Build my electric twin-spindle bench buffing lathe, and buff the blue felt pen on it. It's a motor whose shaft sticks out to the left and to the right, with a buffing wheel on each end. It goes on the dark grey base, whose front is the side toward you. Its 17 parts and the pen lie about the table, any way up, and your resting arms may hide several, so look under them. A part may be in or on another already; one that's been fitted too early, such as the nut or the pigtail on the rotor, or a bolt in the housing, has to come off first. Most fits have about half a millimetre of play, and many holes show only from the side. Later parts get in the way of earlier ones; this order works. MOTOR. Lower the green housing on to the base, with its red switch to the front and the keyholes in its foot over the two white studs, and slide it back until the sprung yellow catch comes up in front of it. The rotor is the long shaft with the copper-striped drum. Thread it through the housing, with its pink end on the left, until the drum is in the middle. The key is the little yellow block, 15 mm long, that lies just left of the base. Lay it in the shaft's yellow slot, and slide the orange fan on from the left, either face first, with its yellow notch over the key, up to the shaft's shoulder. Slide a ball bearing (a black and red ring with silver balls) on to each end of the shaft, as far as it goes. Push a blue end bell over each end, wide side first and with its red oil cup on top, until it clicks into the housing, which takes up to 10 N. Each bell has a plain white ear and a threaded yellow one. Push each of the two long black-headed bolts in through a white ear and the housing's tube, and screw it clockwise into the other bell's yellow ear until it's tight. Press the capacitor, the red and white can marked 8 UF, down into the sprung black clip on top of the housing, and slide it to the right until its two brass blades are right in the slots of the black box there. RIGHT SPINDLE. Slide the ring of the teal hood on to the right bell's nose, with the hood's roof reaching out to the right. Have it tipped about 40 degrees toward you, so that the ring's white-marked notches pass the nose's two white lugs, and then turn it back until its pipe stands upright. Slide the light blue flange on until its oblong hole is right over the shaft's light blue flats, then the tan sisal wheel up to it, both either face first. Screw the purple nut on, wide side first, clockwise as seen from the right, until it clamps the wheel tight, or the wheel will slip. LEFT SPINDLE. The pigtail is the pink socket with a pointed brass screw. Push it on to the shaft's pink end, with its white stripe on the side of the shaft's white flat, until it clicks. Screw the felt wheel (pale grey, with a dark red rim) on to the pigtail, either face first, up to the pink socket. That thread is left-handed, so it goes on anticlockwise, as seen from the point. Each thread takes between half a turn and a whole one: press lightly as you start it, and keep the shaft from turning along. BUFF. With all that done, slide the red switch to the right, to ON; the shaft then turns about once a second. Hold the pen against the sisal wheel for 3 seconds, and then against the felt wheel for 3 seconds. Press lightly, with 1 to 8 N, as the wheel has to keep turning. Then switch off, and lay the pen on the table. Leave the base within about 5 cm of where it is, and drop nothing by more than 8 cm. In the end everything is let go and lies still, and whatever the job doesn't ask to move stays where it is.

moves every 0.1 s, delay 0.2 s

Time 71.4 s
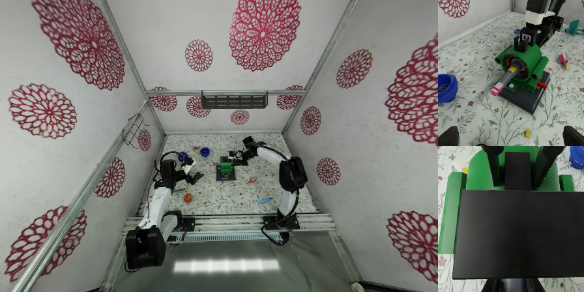C550 R521697370436577499495497600022 L465676347575537554558500419093

hold
L499495501513506503460
L498490503526512505460
L493489508536516507460
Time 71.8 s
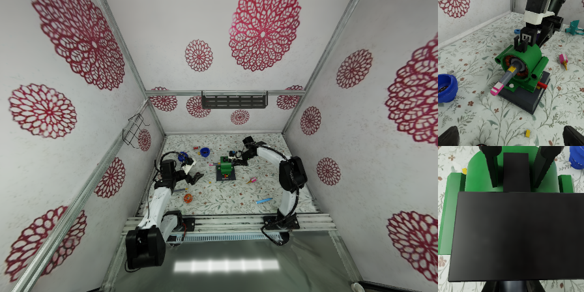C550 R521697370436577499495497600022 L465675348576537554558502418075

L491491510541518508480
L492493511544518509490
L495494510546518509500
L500495509547519510500
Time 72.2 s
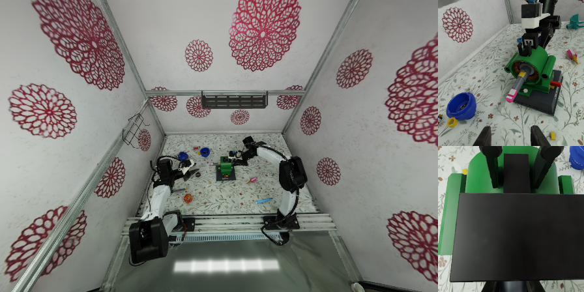C550 R520697370436577499495497600022 L461674352580525555547531418035

L502496509548519510500
L506499507548519510500
L509502506548519510500
L511504505548518510500
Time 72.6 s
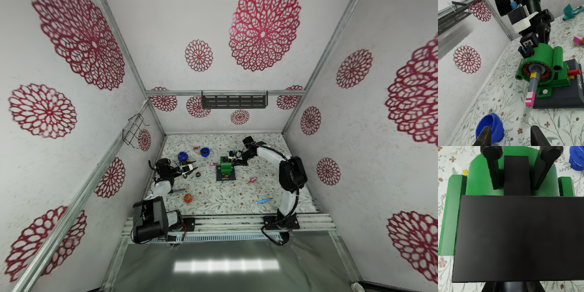C550 R520697370436577499495497600022 L460676357587511548530566431035

L512505505548518510500
L515510505549518510500
L517513507550517511500
L520514510551517511500
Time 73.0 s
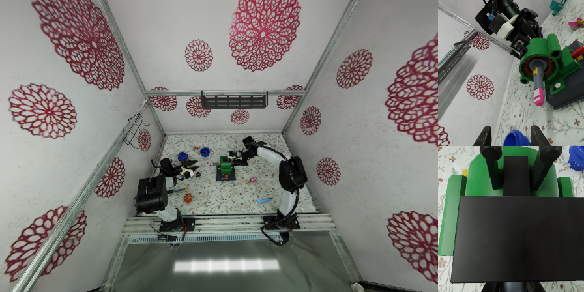C550 R520697370436577499495497600022 L462682360593502536515589458035

L522514510552516511500
L526521511548515509500
L528529511544515507500
L525524509532512505500
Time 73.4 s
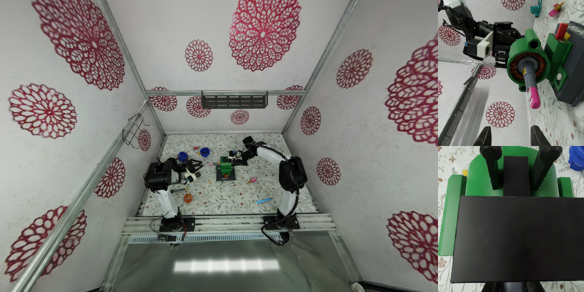C550 R520697370436577499495497600022 L469688365598499519501600502035

L520517507522509503500
L511507503512505502500
L505506502504502501500
L503508500
